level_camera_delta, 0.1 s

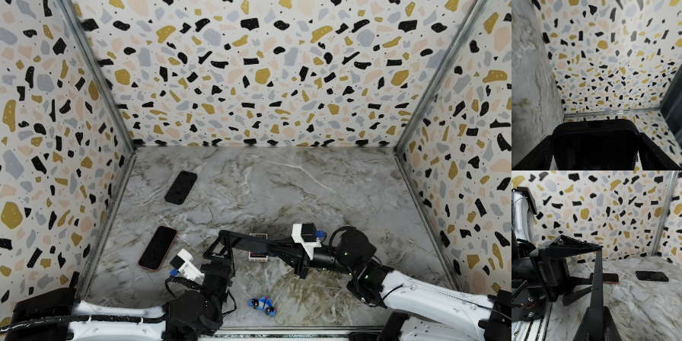R 49 638 309, -98 1 21, 21 0 98, 9. L -64 656 326, 19 -8 98, -2 -100 -8, 74. Camera 889, 1 76 65, 100 -1 0

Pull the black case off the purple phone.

R501503502501502499491 L499503494501500501490
